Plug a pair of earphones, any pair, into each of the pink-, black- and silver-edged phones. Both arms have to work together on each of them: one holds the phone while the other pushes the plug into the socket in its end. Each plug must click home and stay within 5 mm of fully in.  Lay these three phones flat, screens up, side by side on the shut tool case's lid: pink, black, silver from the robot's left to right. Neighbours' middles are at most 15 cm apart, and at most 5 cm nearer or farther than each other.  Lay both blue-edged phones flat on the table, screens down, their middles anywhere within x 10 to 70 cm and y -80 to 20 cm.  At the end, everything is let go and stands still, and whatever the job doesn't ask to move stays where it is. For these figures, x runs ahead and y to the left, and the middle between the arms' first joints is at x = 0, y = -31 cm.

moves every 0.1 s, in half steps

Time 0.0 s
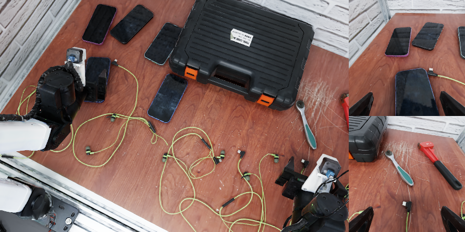C572 R594673272543547577590487458095 L445677343511546588598509483095

L522480490494502501500
L545458479487506502500
L583464465479510503500
L610478457475512503500
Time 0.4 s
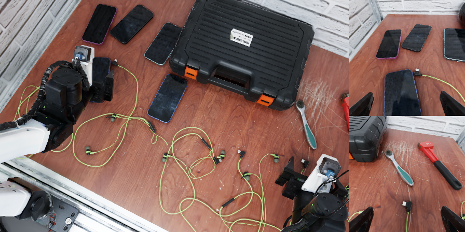C572 R594673272543547577590487458095 L455671340517549585597508476095

L618520442461510507500
L612546432452508512500
L607546432453506513500
L608542433453504513500
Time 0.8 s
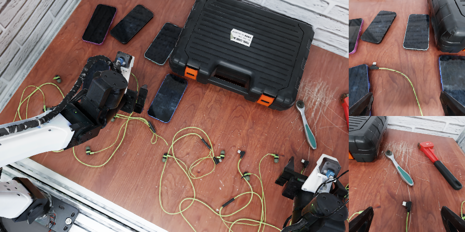C572 R594673272543547577590487458095 L478674330525566571593505463095

L606530434457504512500
L602522436457504512500
L576516446465502510500
L556514454469502510500
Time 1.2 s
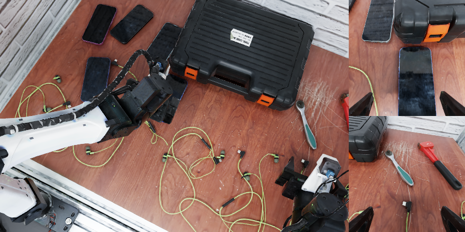C572 R594673272543547577590487458095 L497676321526578557590501457095

L522514467478500510500
L504512480486498507500
L497508488492498506500
L497504495495498503500
